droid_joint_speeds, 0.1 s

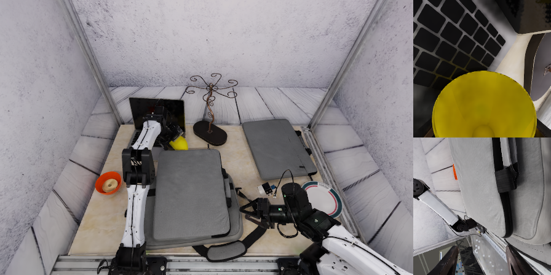R joints 32 45 22 -15 -41 66, 151 -84 154, 18 87 -45, -11 -44 -89, 53. L joints -3 148 138 -61 23 -42, 566 213 60, 28 -40 -87, 51 -71 49, 79. Camera -128 63 876, 66 0 -75, 0 -100 1

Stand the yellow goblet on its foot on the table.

[0.00, 0.00, 0.00, 0.00, 0.00, 0.00, 0.42, 0.00, 0.04, 0.08, -0.05, 0.02, 0.03, 0.23]
